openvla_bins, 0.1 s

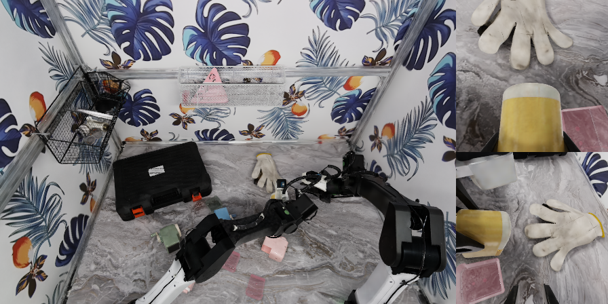R 279 130 895, -74 12 67, 21 -90 39, 21. L 186 202 909, 4 -7 100, 100 -1 -4, 46. Camera 872, 0 -67 -74

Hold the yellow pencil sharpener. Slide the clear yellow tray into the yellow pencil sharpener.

128 128 128 128 128 128 55 128 128 128 128 128 128 0
